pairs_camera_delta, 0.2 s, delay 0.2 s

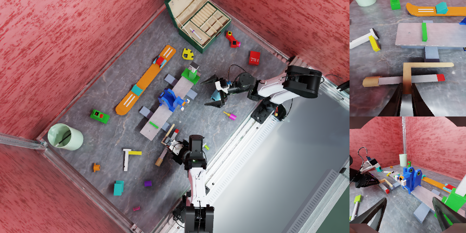R 139 -104 1225, -98 19 2, -18 -96 19, 90. L -16 142 1267, -61 -21 77, 54 -81 20, 15. Camera 1323, 0 -20 -98

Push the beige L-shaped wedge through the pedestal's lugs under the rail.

R: position x=+0 y=+0 z=+0 | L: position x=-1 y=-31 z=+6 rotation rx=+2.3 ry=+0.3 rz=+2.4 grip=-15
